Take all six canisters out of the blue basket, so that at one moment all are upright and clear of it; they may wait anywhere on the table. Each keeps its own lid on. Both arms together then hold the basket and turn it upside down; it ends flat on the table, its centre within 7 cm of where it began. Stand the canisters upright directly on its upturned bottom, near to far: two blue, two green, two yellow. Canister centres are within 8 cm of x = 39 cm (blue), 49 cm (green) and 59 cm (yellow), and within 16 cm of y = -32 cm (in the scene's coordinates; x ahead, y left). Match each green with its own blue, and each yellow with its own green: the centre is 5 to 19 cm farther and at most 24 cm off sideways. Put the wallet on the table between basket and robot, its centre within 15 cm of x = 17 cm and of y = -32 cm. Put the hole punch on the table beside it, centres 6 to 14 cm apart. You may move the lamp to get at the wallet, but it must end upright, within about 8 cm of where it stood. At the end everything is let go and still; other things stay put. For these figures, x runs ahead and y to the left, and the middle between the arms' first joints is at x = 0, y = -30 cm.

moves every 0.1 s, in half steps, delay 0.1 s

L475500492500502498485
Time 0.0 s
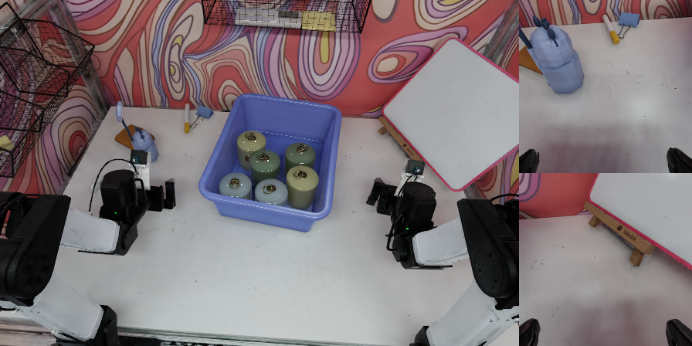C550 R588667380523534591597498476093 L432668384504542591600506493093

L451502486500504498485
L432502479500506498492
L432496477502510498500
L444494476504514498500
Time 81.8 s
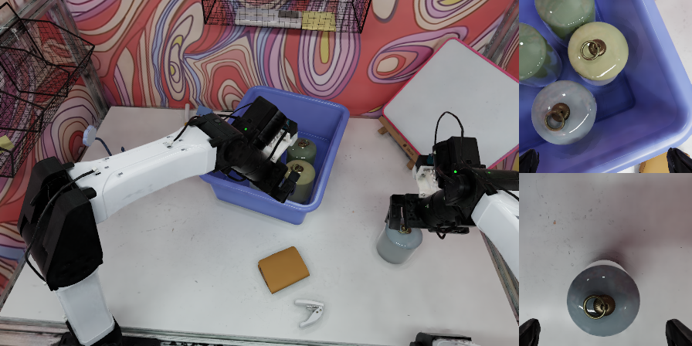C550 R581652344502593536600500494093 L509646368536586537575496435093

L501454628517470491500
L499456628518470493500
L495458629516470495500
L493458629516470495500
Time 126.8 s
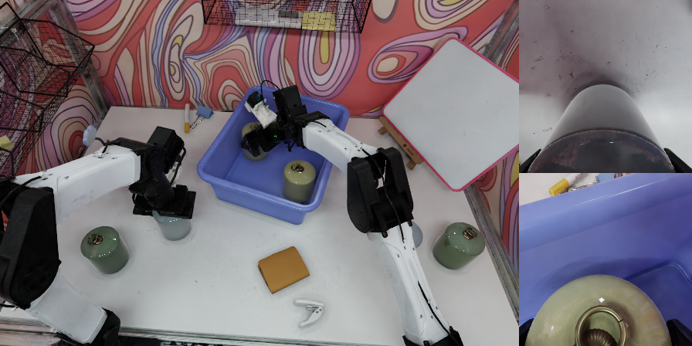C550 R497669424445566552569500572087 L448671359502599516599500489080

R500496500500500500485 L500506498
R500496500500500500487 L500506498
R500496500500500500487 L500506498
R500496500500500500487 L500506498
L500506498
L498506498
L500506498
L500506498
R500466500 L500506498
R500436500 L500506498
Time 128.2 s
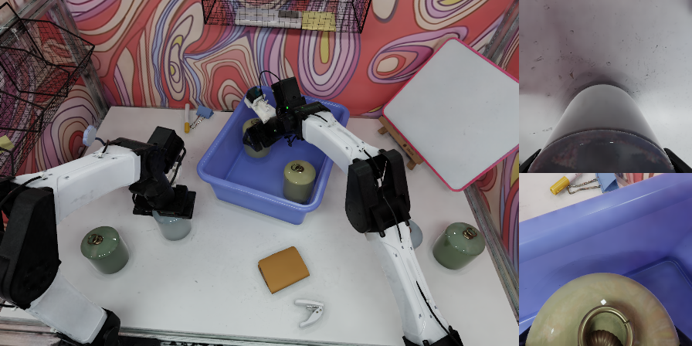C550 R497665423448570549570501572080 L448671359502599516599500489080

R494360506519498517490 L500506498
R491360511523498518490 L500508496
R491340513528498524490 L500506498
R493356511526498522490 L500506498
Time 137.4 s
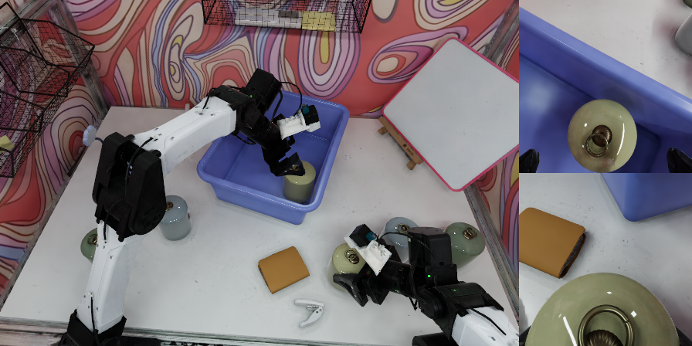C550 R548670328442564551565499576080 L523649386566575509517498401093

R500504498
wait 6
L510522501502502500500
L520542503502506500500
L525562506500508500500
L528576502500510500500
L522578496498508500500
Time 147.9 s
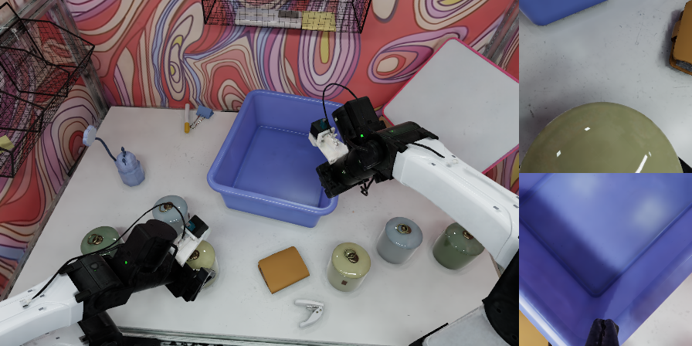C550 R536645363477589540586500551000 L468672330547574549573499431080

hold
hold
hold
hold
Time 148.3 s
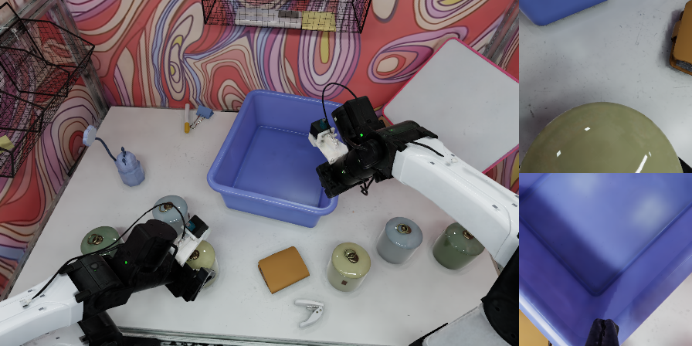C550 R536645363477589539586500551000 L468672330547574549573499431080

hold
hold
hold
R515478509502498502500 L500498500500500500515
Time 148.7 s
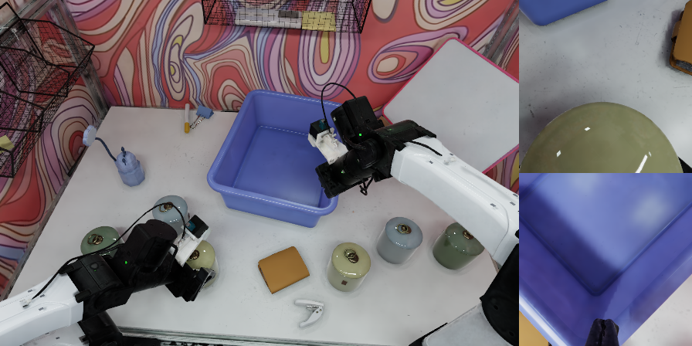C550 R536645363477589539586500551000 L468672330547574549573499431080

R531456518 L500498500500500500515
R539440535509488507500 L500498500500500500511
R543440545511478511500 L496504496
R531464540513468511500 L493476492
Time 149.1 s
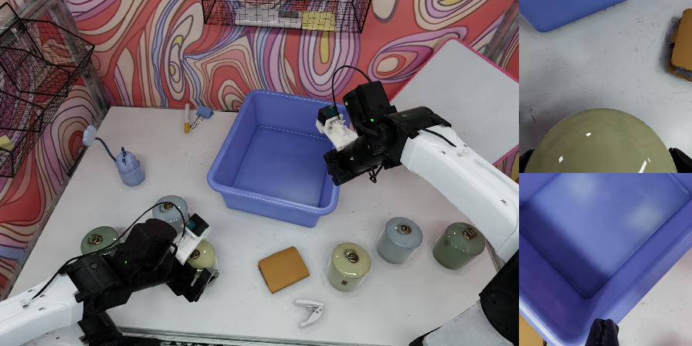C550 R541638368476587543586499551000 L469671331548572550573499431093

R515480537515462511500 L493446492
R500488530517462513500 L493428492
R495484540525462514540 L502424498498506504500
R495478548531460516540 L508438497496510506500
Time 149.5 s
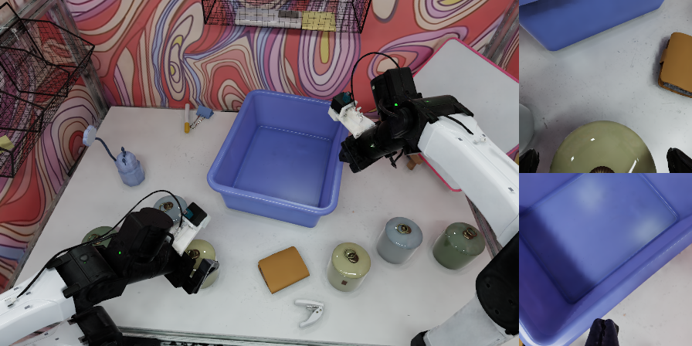C550 R546635374467584544579499561007 L470660332549570552573500431093

R493480545529466514540 L508458497495512508500
R495486548533464514517 L518466505497518508500
R494488551539460513510 L525464512498524506500
R498490552543458513500 L538456521504530502500
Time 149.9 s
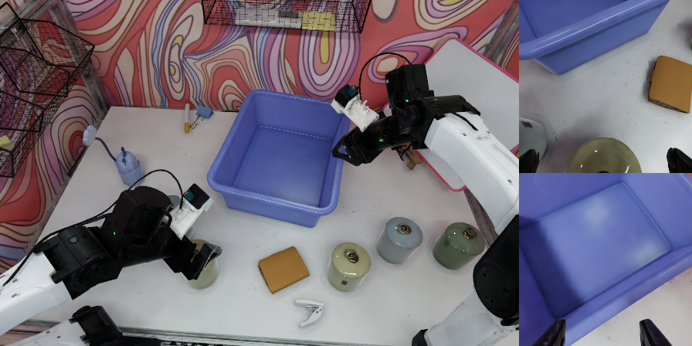C550 R547633381456576549570495571055 L473649335552569551569501428093

R502496550545458511500 L544450527508534497500
R499498544547456511500 L550452530514538495463
R499498540551456508500 L553448536518538493463
R500496534553458508500 L555444542522540492481
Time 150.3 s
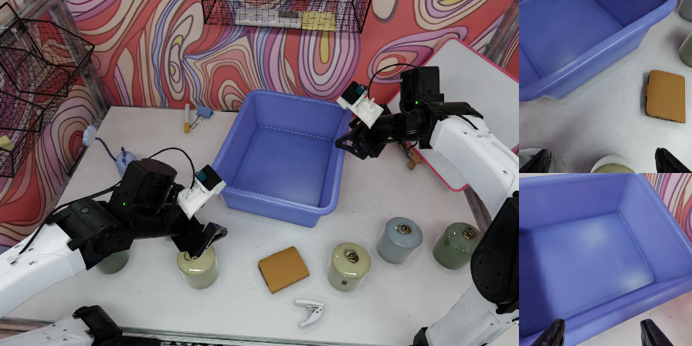C550 R549633389445564554558483579055 L478643341558568546560503420066

R500496532553460506500 L556442548523540490500
R502496526554460504500 L552444552527540490500
R504496524554460504500 L550446553529540490500
R507500516556462502500 L546448555531542490500
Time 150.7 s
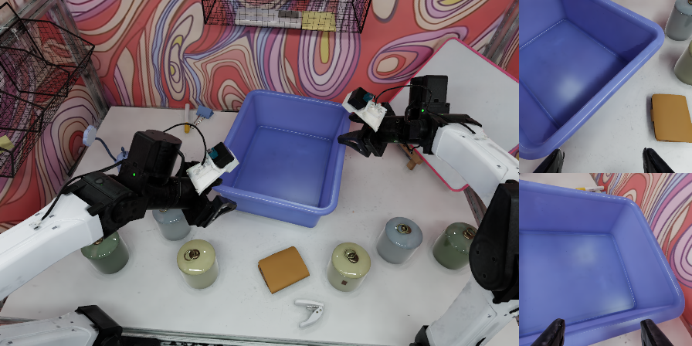C550 R550633394435550557546465582055 L485635351567561543547510413057

R509500511556464502500 L546448559533542490500
R508502503556464500500 L541452563537542489500
R508502501558464498500 L537456562539542489500
R508504495558466498500 L531458562541542491500
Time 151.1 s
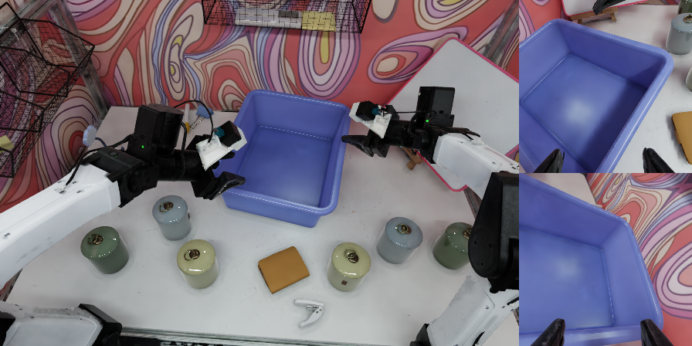C550 R553635398427537558534446577055 L490629363576551541534523409057

R509508491558466498500 L527460562543542491500
R509510485556466496500 L521464563545542491500
R511510481558468494500 L514470561545540491500
R510514475558468494500 L508478560546540493500
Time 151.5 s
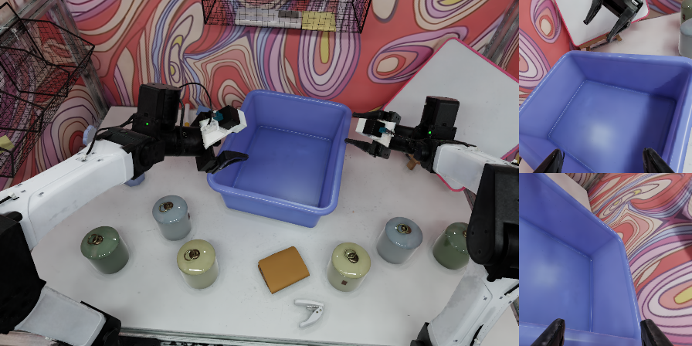C550 R555637398420524555523427565056 L492624376583540538521540411057

R510518471558468494500 L504480556546538493500
R510522469558470494500 L498486554548538493500
R510524467558470492500 L494492553548536493500
R509526463558472492500 L488500551548536495500
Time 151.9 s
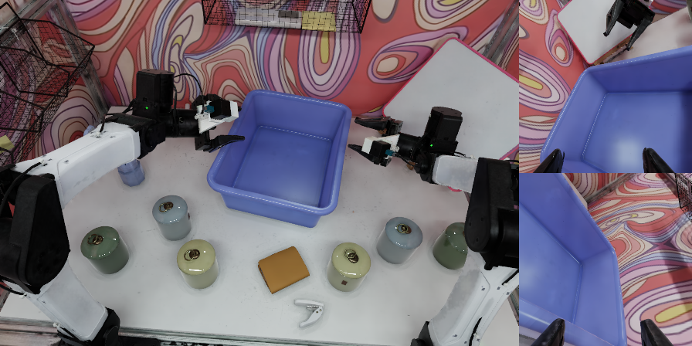C550 R557640397415513550514413547056 L490622388589530534510559420057

R509528463557472490500 L486506549548536495500
R509536463557472490500 L479512546548534497500
R508542465557472488500 L475518542548534497500
R505554482551476490500 L471526540546532497500
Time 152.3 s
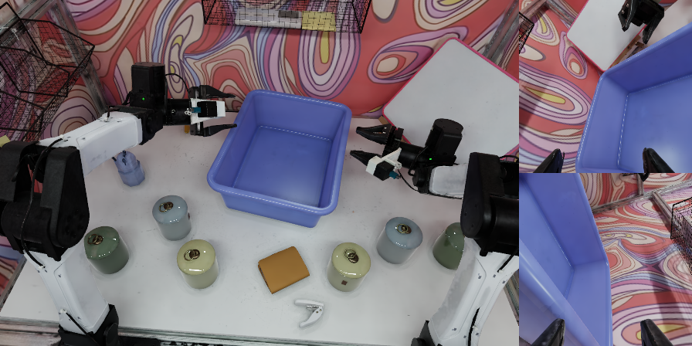C550 R558644395410506544507404527056 L487623398593522529503575434057

R500564496545478491500 L467532539546532497500
R500544498532484494500 L464542535546532497500
R502512494522490494500 L462548533546532497500
R501486488516494497500 L464556527544530497500
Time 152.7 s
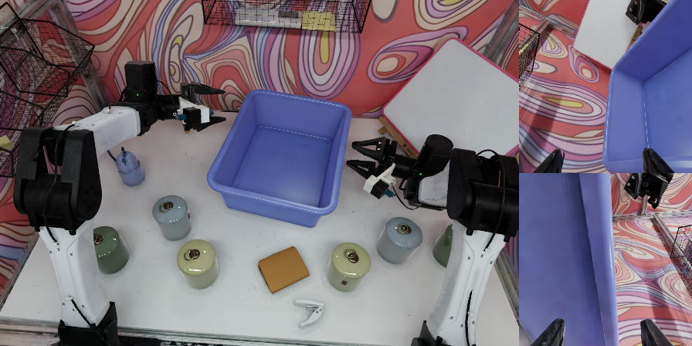C550 R558656395406501535501400507056 L479627409596514522497590458057

R501484490510494497500 L468562524542530495500
R503488490506496500500 L481572513536528493500
R503492490 L493578509531526492500
R503494492 L514578499523522490500
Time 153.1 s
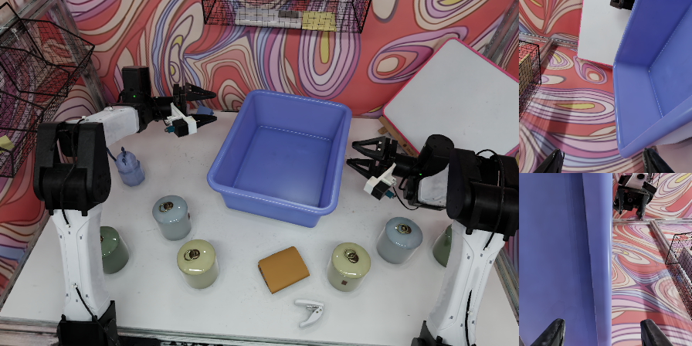C550 R558655394406500533500400501056 L473636415598509515494598482057

R504498494 L526568496519518491500
R504502496 L531556492513516491500
R504502498 L525544488503512492500
L525544488498512494500
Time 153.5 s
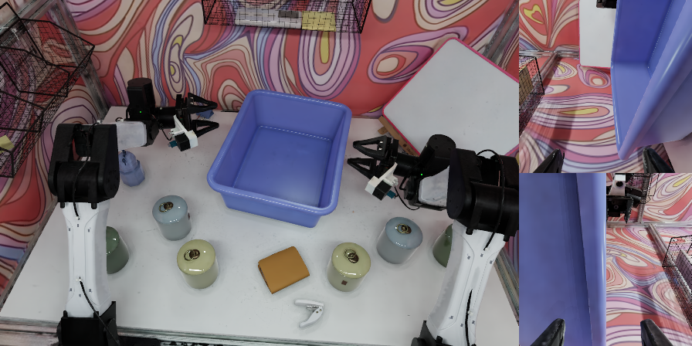C550 R558654394405500532500400500056 L473644418599503511497600497057

L523546488492510497500
L522550492490510499500
L520550493486508499500
L520550495486508499500
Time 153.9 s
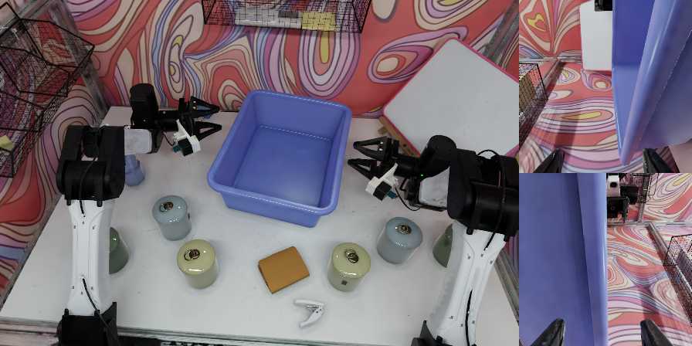C550 R558654394405500533501400502056 L474646418600501509499600503057

L520544497488508499500
L520542499488508499500
L520540497488506499500
L520534495486506499500
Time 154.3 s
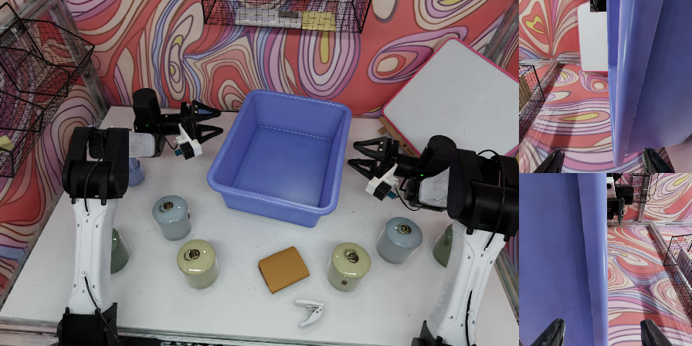C550 R558654393405500533501400502056 L475650418600500508499600504057

L518530493484506499500
L518528493484506501500
L518530493482506501500
L518530493482506501500
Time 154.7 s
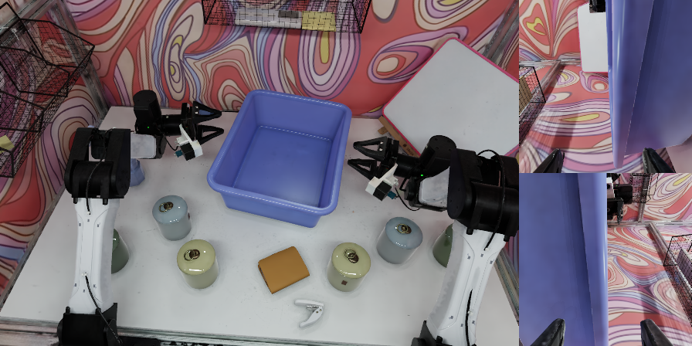C550 R558654393405500533501400502056 L475650418600500508500600505057

L518528493484506501500
L514524495486504501500
L508520497490502501500
L500514498494500500500
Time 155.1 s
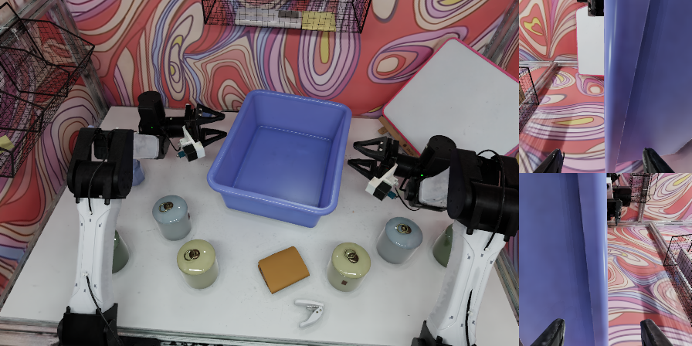C550 R558654393405500533501400502056 L477652417600501506499600500057

L498506500
hold
hold
hold
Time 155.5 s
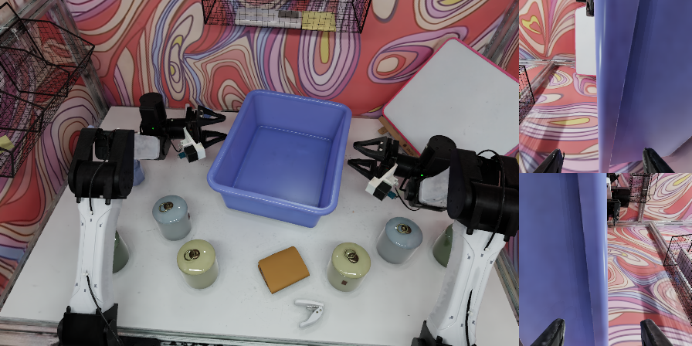C550 R558654393405500533501400502056 L478654417600501505499600498057

R480500505502496500500 L518500493500504500500
R461500511502492500500 L537500487500508500500
R453500513502490498500 L547500485500510500500
R449500518500490498500 L549500484500512500500
R467504514 L529498492500508500500
R485502513 L512498497
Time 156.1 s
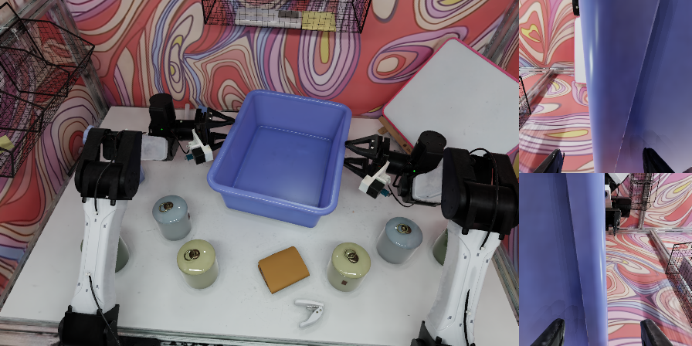C550 R552654394404500528500400502056 L484654415600501500499600497057

R495500512504502500460 L502496500500500500460
R497498512506502500460 L500496500502500500460
R497496512506502500463 L500496502502500500463
R497498512504502500483 L500496500502500500483
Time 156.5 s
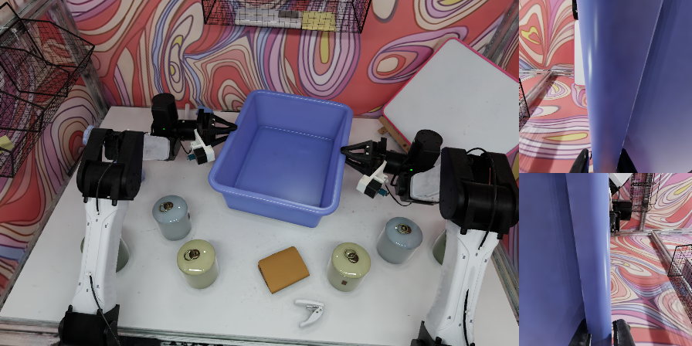C550 R552654394404501527500400503015 L485654415600501500499600498016

R497500512502502500487 L500498500500500500487
R499502510500502500487 L500498498500500500487
R497502508500502500487 L500498498500500500487
R498500506
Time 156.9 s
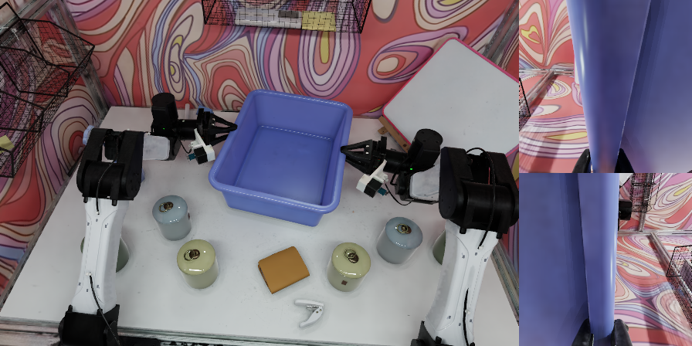C550 R552654395404501527500400501014 L485654415600501500499600498014

R498500506
R498474506490502503490 L500472496490502499490
R498448504480502505490 L500446496480502499490
R498428504467500510490 L500424494464502499490
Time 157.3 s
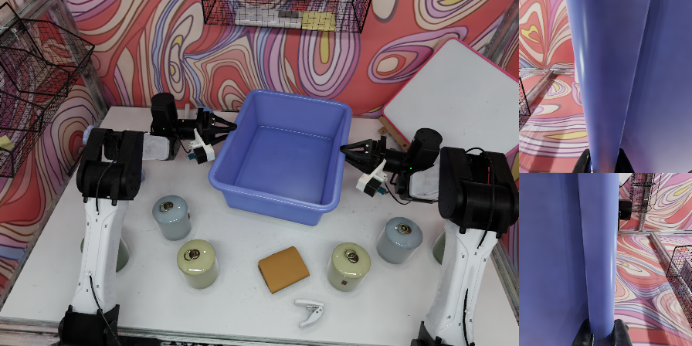C550 R551654395404501526500400502014 L485654415600501500499600497014

R500410502455500513490 L499406492452502499490
R498404502447500514490 L499396488444502500490
R498406500443498514490 L497392486440502500490
R496414498443498514490 L497392482440502500490
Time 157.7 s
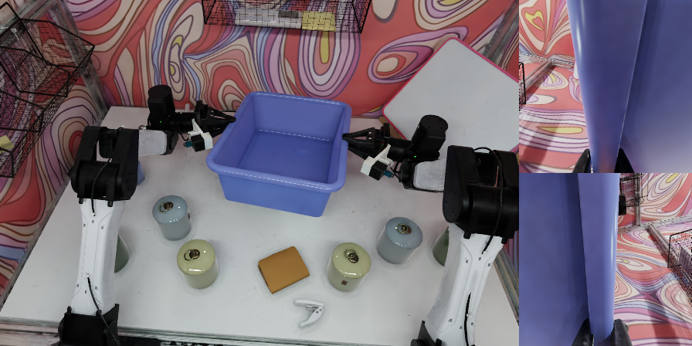C550 R551644397404500526505402521013 L484647415600501501499597476014

R496422496443498516490 L495394480442502498490
R494432494445498516490 L492398476442502498490
R493438492445496514490 L490402475444500498490
R491444493445496514490 L490410471444500498490
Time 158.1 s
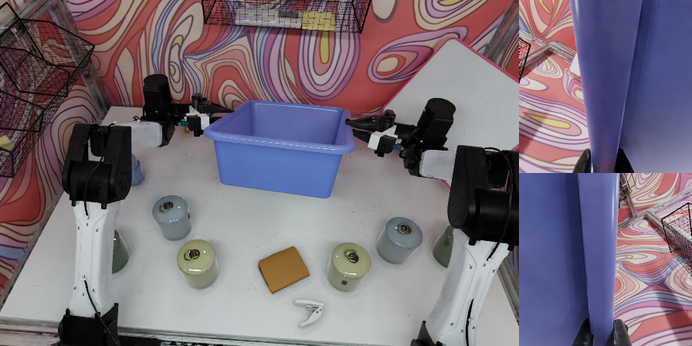C550 R551635398404500526513413547013 L484639415600501501500586449014

R491450491447496514490 L490416467446500498490
R491460487447496514490 L489426465446500498490
R493466486447496514490 L491434463448500498490
R491470485447496514490 L491440459448502498490
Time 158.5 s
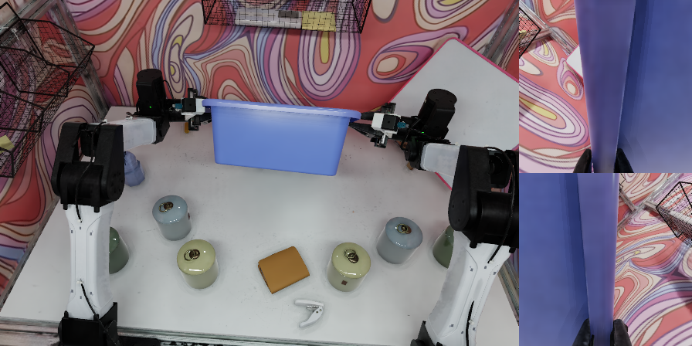C550 R550631399403501525518430569013 L482634412600502503501568427013

R491472483449496514490 L491442457450502498490
R490476479449496514490 L491448455450504496490
R490482475449496514490 L491454453450504496490
R490486471449498514490 L491456453450504496490
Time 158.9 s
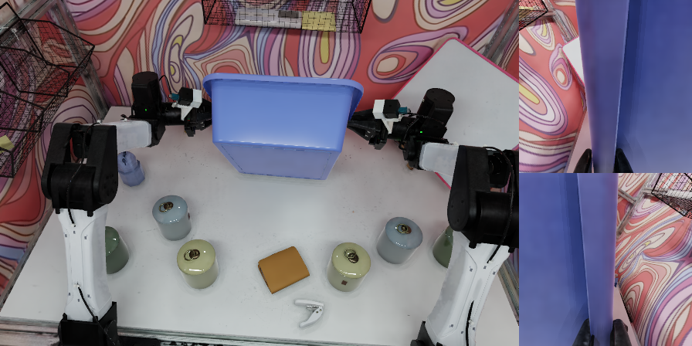C550 R549630399403501524521454586013 L480634409600502506504545411013

R490488467451496512490 L492456450450506496490
R489480463451496512490 L493446452451506493490
R489474459451494512490 L493438454451506493490
R489474459449494514490 L493438456449506494490
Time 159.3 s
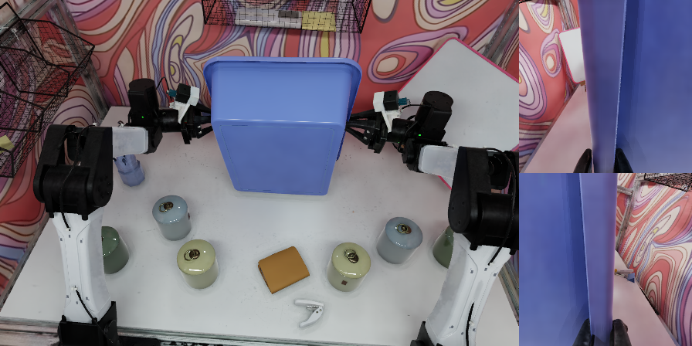C550 R548631397403501525524479595013 L479636405600502507506519402013

R489476459449496514490 L493440460450504496490
R489482461447494514490 L493450464448504496490
R489484461447494514490 L494456466448502496490
R489490465447494514490 L494466470446502496490
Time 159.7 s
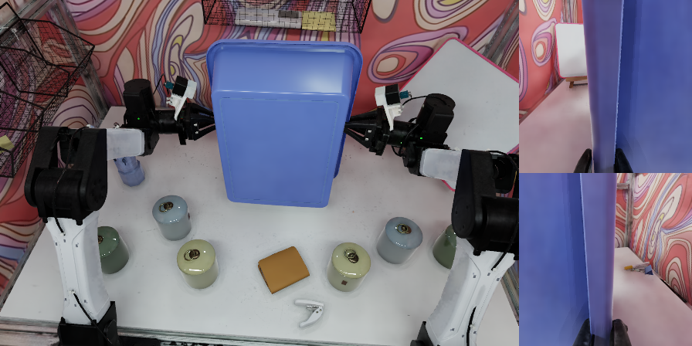C550 R548630394403501524524507597013 L478633401600501505505492400013

R489494465447494512490 L494472472448502496490
R492496469449494512490 L496480478448502496490
R492500471449494512490 L497484482448502496490
R492508475449494514490 L499492486448502496490
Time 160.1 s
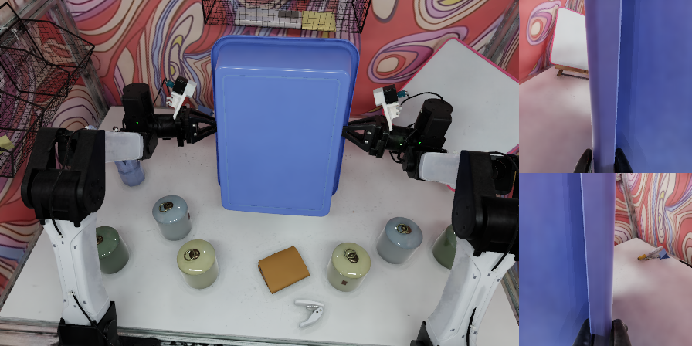C550 R547633393403501524524531592013 L478635399600501505506468405013

R493516480449494514490 L499500492448502496490
R493526486449494514490 L500514498446502496490
R494540494445492514490 L498528504444502496490
R494556500443492512490 L499546510442502498490
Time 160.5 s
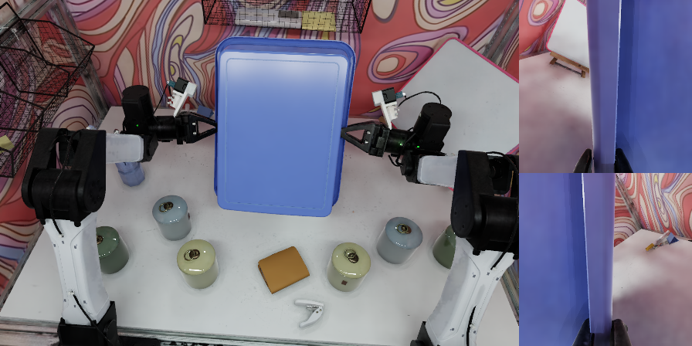C550 R547635393403500525521557580013 L478637399600501506505443418013

R494562504442494508490 L499552514442502500490
R497560508444494506490 L501548520444502504490
R497556512446494502490 L502544526446502506490
R497558512448496500490 L502546526449500510490
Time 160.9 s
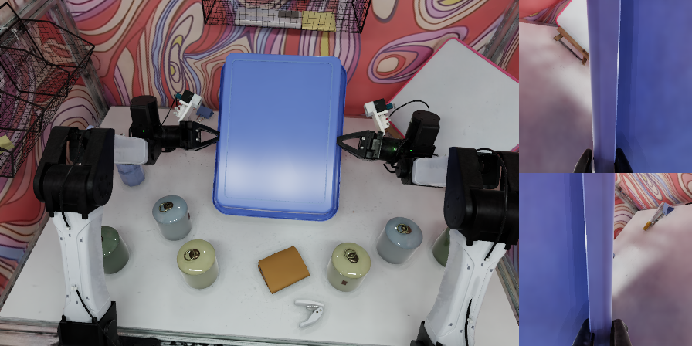C550 R547645396403504525518579559013 L478647402600504505506421440013

R497566508448496498490 L502556522449498512490
R496576504446498498490 L501566518449496514490
R496580502446500498490 L501570516449494514490
R498582498448502500490 L501572514451494514490
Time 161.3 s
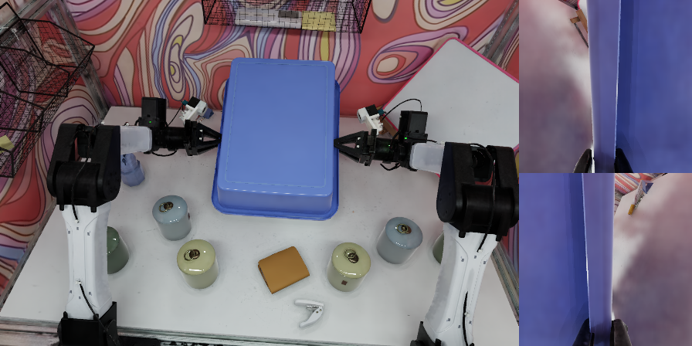C550 R547654401403511523519592534013 L478656406600509504510407464013

R498578496450504500490 L501572514451492516490
R498578496452504501490 L501572514455490513490
R498578496454506503490 L501570512455488513490
R498566498463506493490 L501560514467488520490
